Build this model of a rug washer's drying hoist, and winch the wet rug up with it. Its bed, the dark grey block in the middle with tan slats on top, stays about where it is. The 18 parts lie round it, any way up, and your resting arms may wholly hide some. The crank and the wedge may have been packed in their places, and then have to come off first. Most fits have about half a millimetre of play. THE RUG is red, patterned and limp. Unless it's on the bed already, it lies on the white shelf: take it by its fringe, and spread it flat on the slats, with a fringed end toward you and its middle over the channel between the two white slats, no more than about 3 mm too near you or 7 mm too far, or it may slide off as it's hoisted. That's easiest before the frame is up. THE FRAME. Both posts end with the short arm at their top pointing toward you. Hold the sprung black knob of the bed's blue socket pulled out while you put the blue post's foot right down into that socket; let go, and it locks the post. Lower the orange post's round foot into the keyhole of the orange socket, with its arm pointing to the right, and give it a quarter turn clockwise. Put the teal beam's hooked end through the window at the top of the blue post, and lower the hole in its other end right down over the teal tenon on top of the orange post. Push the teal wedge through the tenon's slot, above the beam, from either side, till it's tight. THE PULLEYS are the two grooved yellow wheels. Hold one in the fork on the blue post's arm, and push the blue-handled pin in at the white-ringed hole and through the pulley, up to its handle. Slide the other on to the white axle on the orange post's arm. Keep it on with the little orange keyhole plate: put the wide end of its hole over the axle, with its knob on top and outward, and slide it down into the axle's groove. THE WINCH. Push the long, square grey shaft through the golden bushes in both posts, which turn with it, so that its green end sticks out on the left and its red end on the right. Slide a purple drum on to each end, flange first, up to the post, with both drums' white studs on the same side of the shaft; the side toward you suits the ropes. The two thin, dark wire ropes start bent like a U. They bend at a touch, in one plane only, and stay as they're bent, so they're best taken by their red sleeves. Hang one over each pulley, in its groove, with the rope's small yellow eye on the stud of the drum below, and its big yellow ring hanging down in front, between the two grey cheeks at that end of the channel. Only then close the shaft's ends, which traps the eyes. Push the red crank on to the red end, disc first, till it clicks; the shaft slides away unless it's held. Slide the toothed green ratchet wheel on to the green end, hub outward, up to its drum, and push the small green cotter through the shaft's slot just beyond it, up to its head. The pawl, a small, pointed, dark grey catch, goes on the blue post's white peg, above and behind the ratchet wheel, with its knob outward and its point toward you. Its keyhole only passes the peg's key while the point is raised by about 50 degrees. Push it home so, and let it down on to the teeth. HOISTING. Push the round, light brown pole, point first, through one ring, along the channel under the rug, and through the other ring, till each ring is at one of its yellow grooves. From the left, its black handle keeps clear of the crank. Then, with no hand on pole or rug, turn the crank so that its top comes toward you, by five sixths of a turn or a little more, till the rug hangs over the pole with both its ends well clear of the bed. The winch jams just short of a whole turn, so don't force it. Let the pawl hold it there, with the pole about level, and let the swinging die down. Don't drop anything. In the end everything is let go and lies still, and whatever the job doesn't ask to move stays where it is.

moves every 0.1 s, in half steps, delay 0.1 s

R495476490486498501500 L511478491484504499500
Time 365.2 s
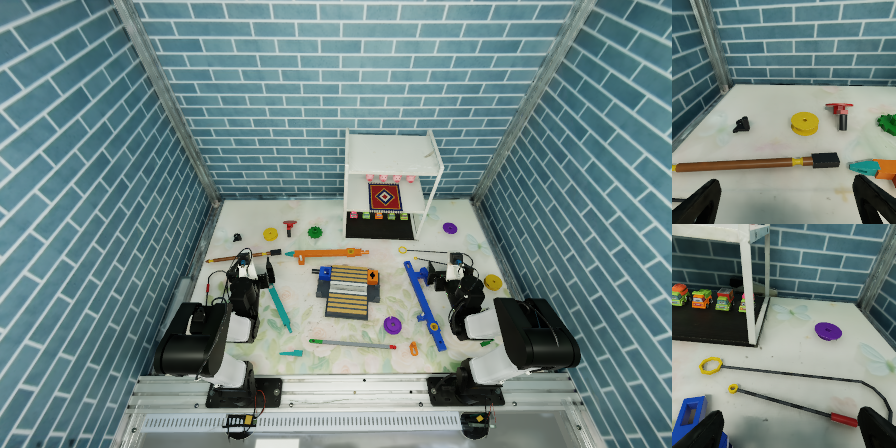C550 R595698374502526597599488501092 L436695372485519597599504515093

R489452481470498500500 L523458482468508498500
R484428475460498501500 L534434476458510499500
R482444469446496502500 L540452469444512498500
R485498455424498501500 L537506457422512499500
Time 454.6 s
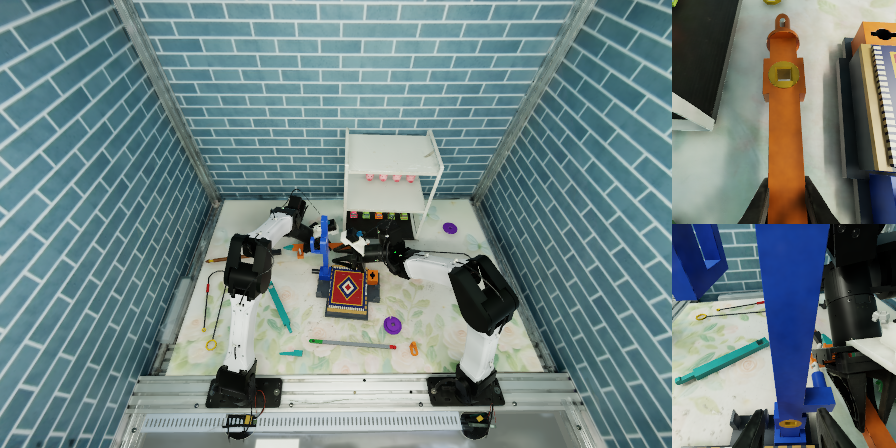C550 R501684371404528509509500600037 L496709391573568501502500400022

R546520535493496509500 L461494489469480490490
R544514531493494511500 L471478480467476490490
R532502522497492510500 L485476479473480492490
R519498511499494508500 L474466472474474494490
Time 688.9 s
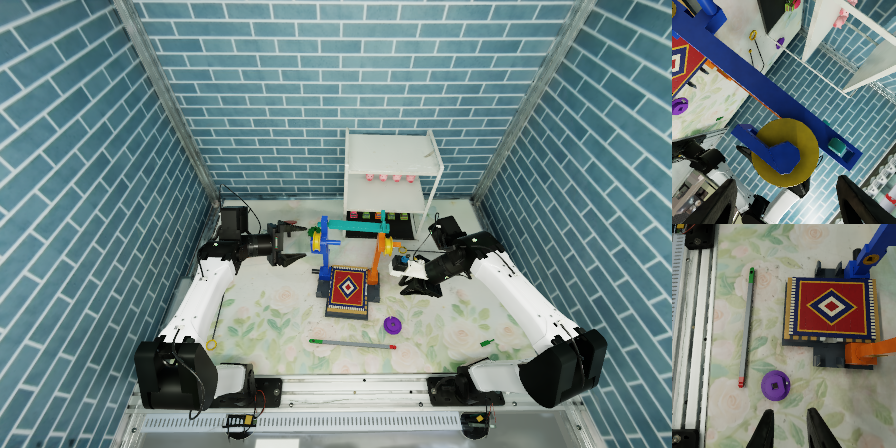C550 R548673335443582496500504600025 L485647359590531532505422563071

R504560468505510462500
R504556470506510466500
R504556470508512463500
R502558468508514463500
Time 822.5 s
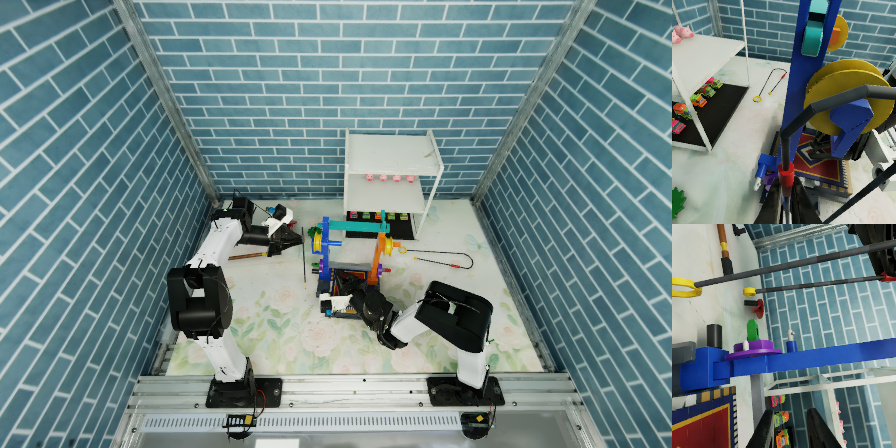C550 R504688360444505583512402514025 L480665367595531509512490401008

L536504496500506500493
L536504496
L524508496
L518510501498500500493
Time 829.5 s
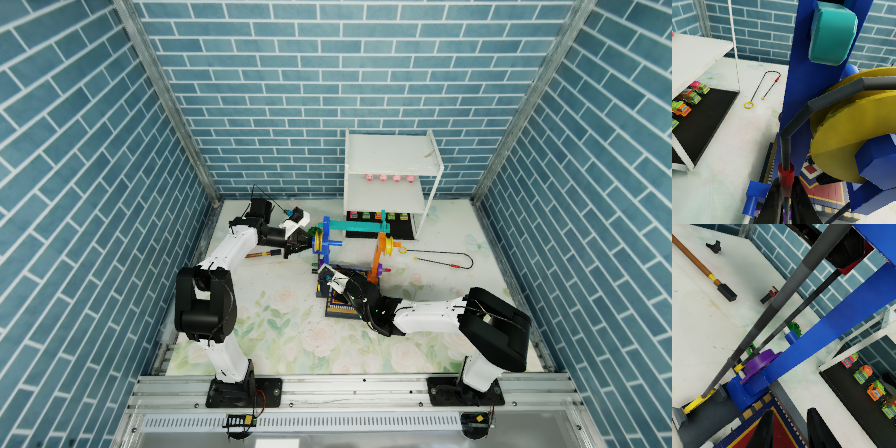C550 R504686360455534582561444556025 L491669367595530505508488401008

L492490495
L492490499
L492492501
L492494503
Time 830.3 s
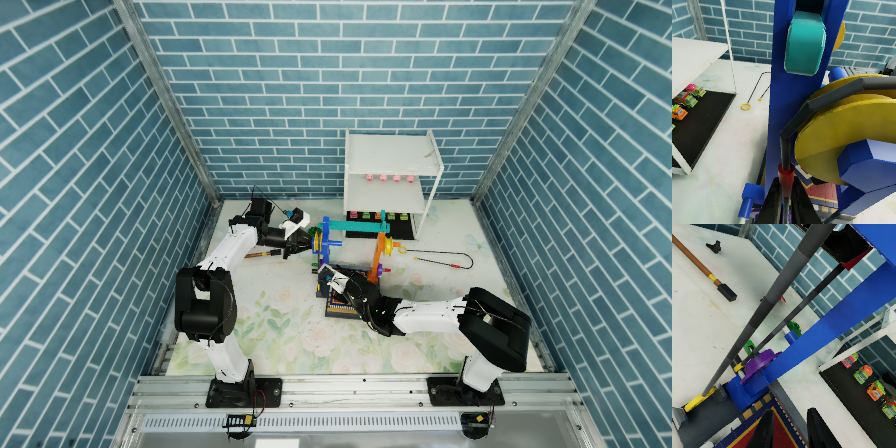C550 R504686360455534582561444556025 L491668366596529503506490401008

L496500502
L496502502
L496504502
L498504502
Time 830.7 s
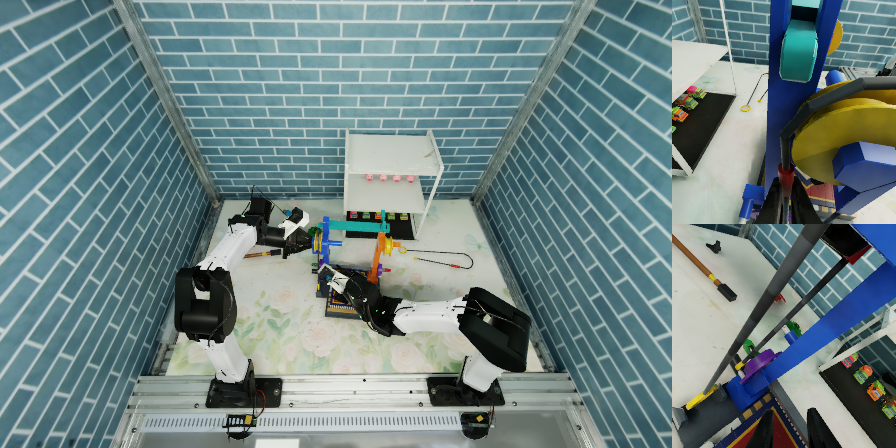C550 R503686360455534582561444556025 L491667366596529503506491401008

L498504502
L500504500
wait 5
R527510490494488494500
R555520482487478489500
R559522480485476487500
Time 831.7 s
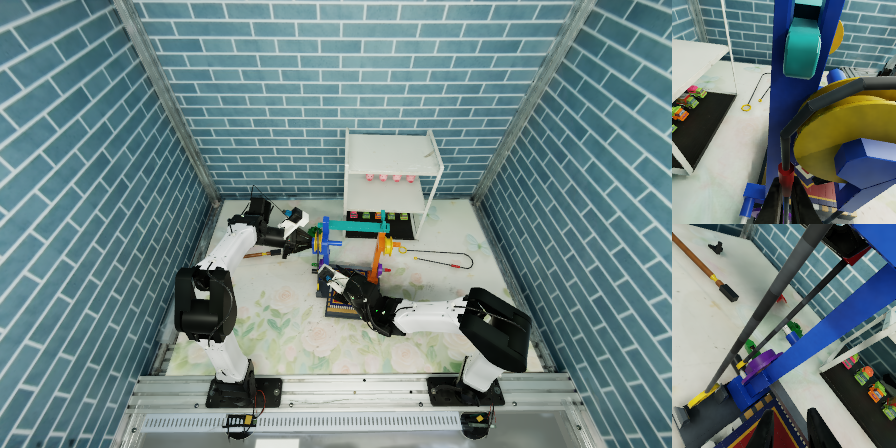C550 R504686360453535581559444558025 L490667366596529503506490401008

R573530477483472483500
R570542467479466479500
R562552464478468477500
R566554462476466478500
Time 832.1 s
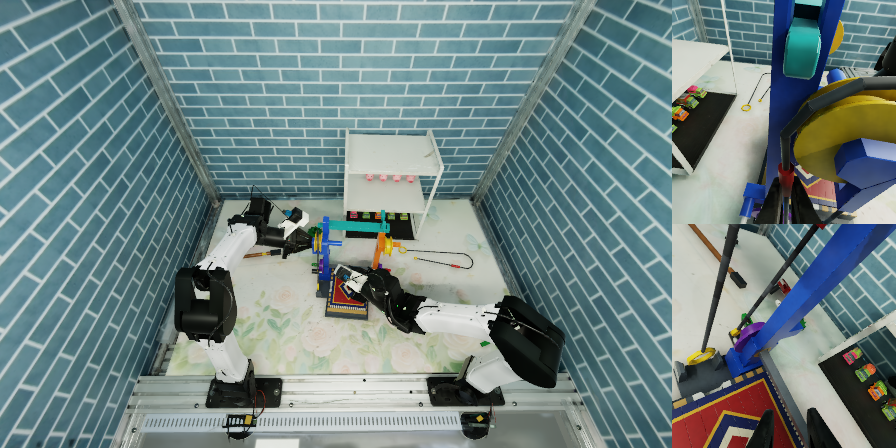C550 R515686359446541574551445567025 L490667366596529503506490401008

R569556459474460478500
R564556464477468482500
R568552465475464486500
R570552463471460488500
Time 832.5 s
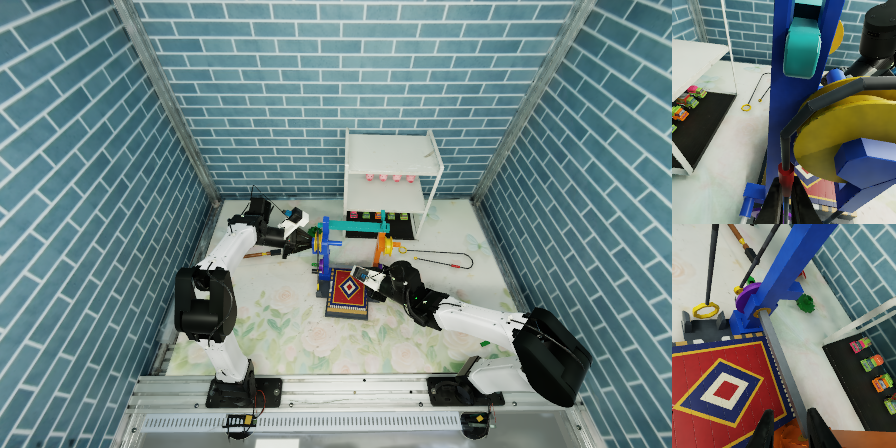C550 R525688359441549564539447576025 L490667366596529503506490401008

R560548466473466490500
R560544470472464496500
R558540470470458502500
R553532476474464504500
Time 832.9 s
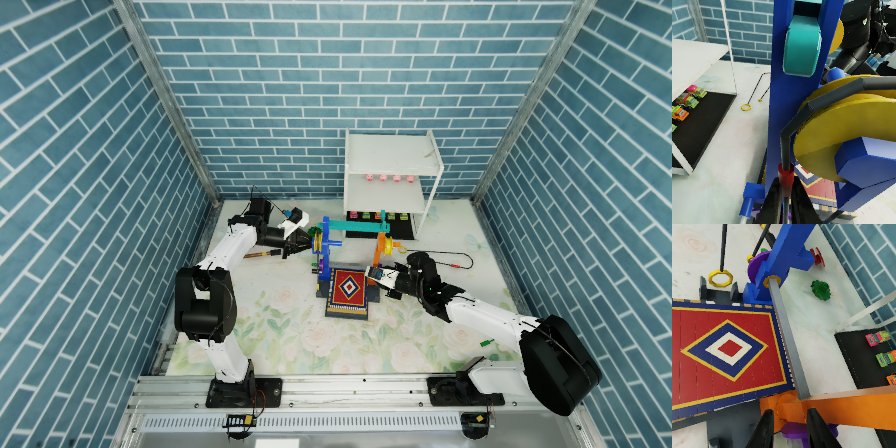C550 R535692359436556552528454584025 L490668366596529503506490401008

R547522487475464512500 L498498500
R535516488473462516500 L498496500
R544512495471466520500 L498496500
R527510484477472516500 L498496500
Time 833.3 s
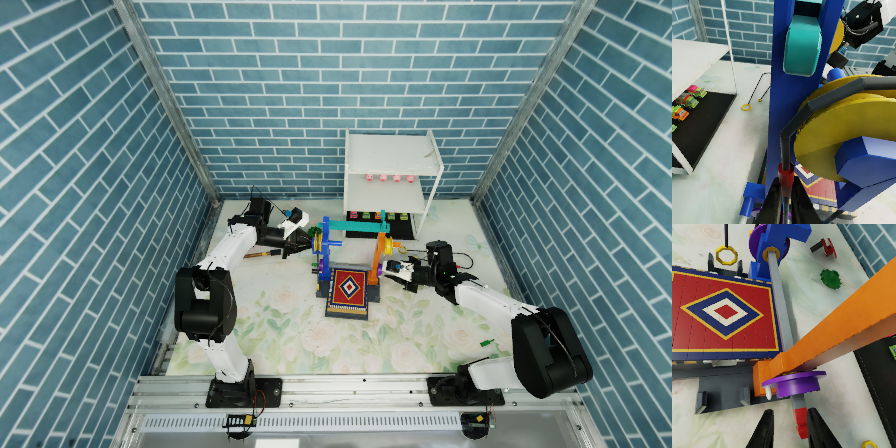C550 R546694364429557541521462590025 L490668366596529503506490401008

R516508471479472515500 L498494500
R512508469479476515500 L498494500
R519508479477480516500 L498492502
R521508483479484515500 L498490502
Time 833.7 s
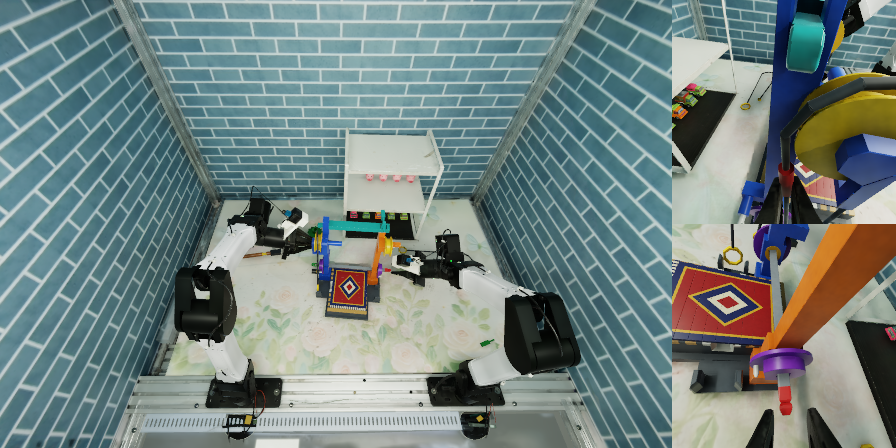C550 R550694366423555531514467593025 L490668365596529503507489401008

R515506479479484513500 L498490502
R510506475479486513500 L498492502
R510506475479488513500 L500492502
R512506475479488513500 L500492502
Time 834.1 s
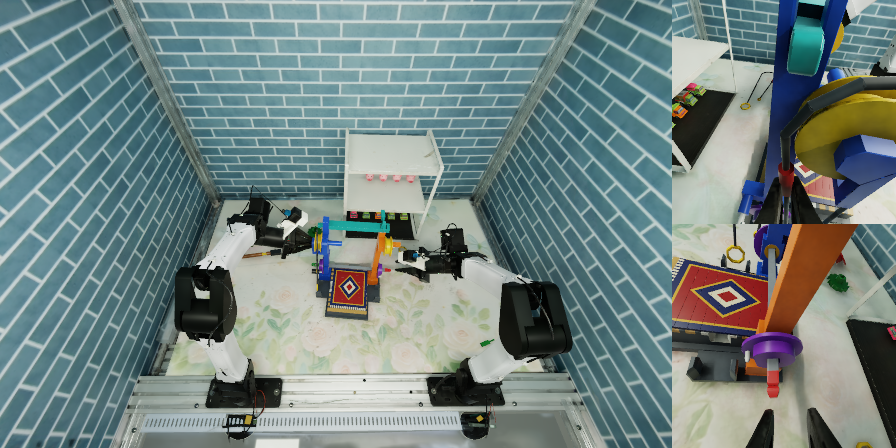C550 R553694369420554526510470595025 L490667365596529503507489401008

R512506475479490513500 L500496502
R506504474481492513500
R502504470483494511500
R498504470483494511500
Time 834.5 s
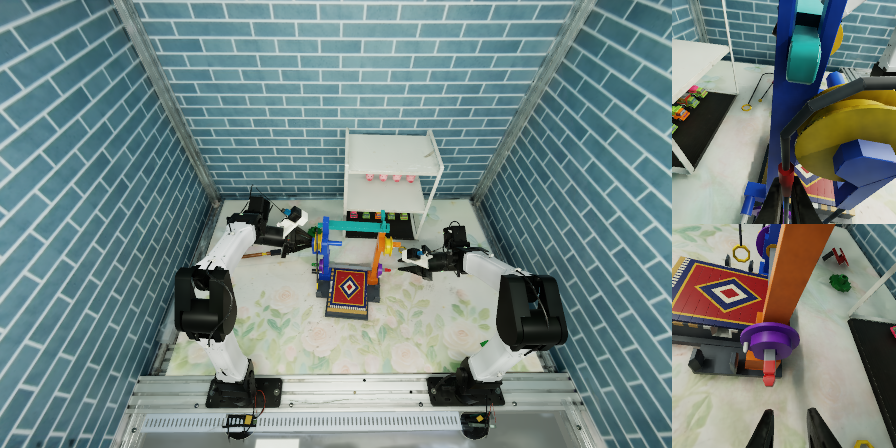C550 R555695369418553522508472596025 L490667366596529503506490401008

R498504472483496511500
R498502474483498509500
R500502476485498509500
R501504478484498507500
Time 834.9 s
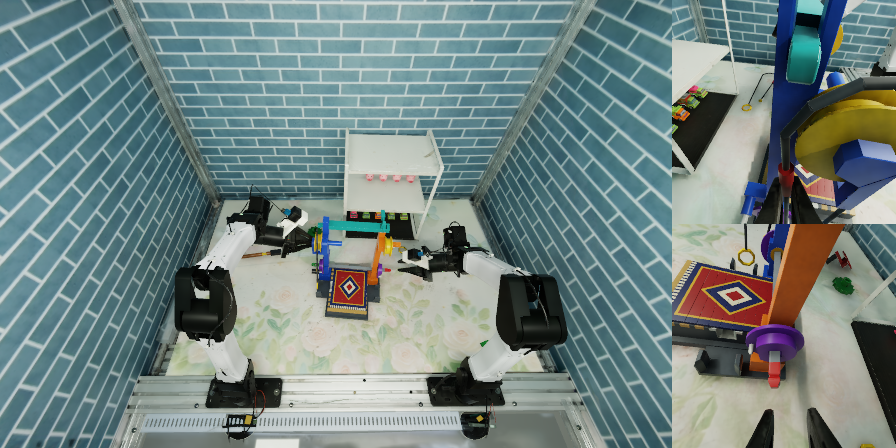C550 R554694368417552520507473596025 L490667366596529503506490401008

R501504484488498507500
R499504488492500503500
R500500494
hold
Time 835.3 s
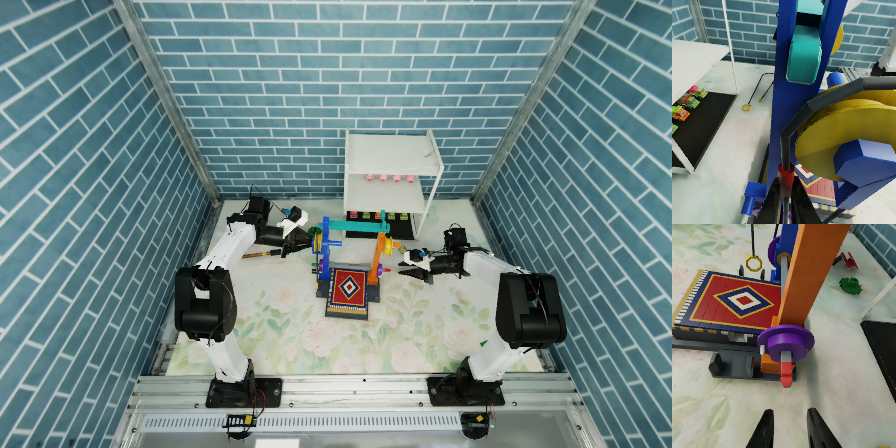C550 R555695366415550517507479597025 L490667366596529503506490401008

hold
R486508501504500500500
R474514504
R468518504506500500500
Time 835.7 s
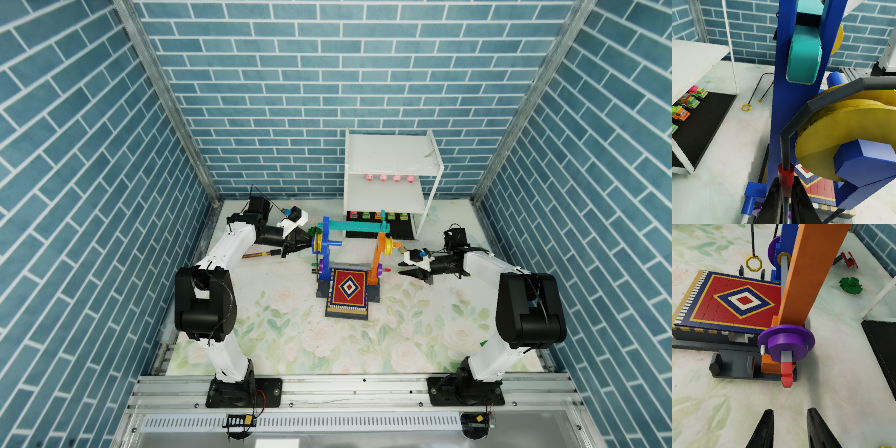C550 R554695366415550517507479597025 L490667366596529503506490401008

R468518506508502497500
R475518510508504497500
R483518513506504496500
R485516515506504496500
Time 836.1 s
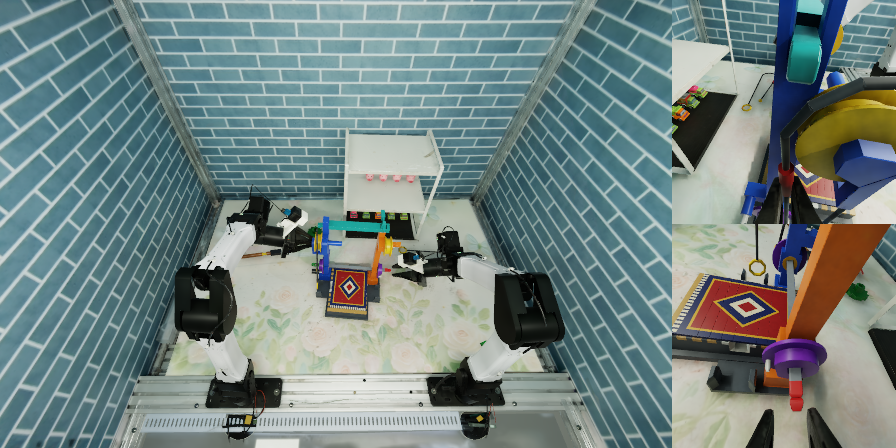C550 R549697365414549517506477597025 L490667366596529503506490401008

R485518515506504496500
R485522513504504494500
R487526509502504494500
R493522509500506494500
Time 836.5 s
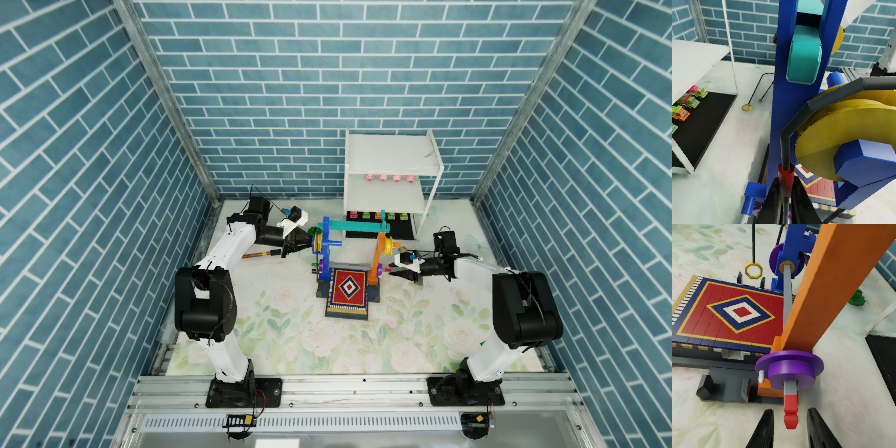C550 R547697367414548518506475597025 L490667366596529503506490401008

R496520506500506494500
R498518506500504494500
R498518506502504494500
R498518504502504494500
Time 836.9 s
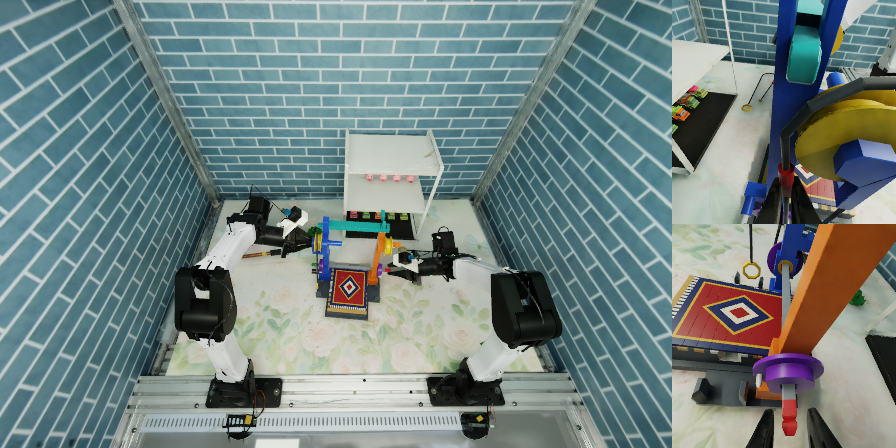C550 R546698367414547518507475597025 L490667366596529503506490401008

R498518504502504494500
R500516504500502494500
R502510504
R502504504
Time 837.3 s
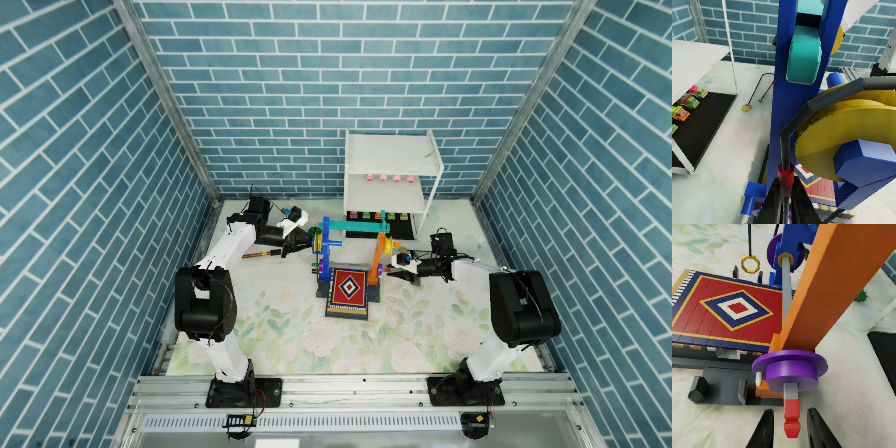C550 R546700367415549519507475597025 L490667366596529503506490401008

hold
R500496502
R498496502
R498496502
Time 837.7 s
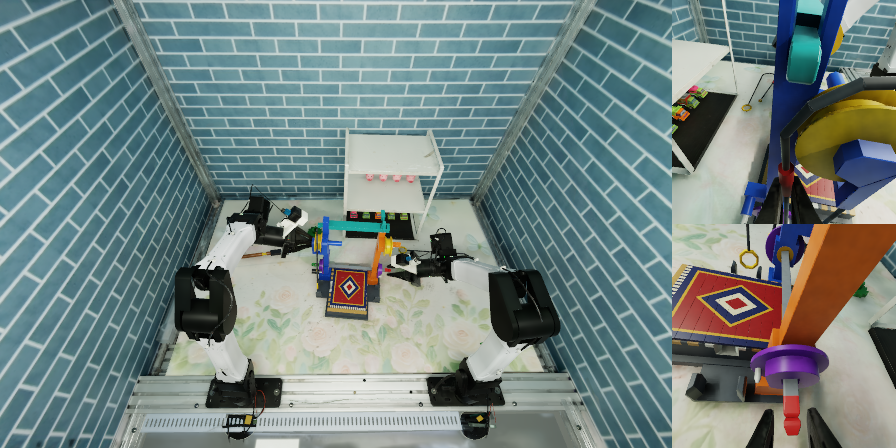C550 R546701367416550520508475597025 L490667366596529503506490401008

R498496502
R500496502
R498496502
R498496502
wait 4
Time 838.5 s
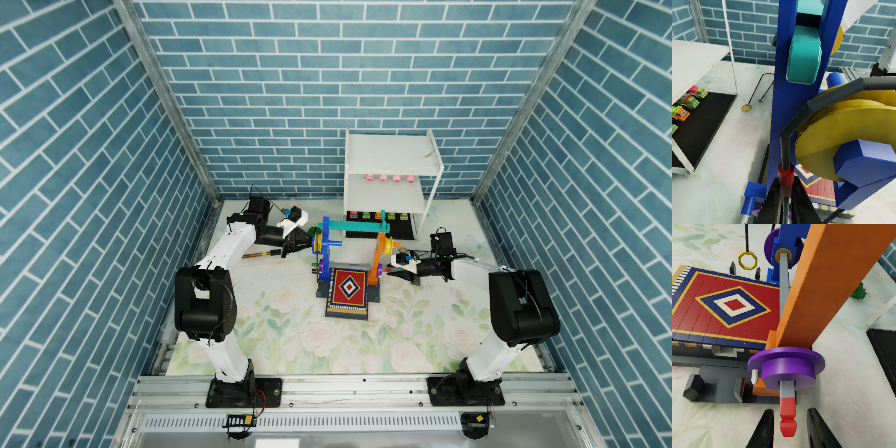C550 R546700368416550520508475596025 L490667366596529503506490401008

R500500498500500500476
R500500498500500500476
R500500498500500500491
R500500500500500500491
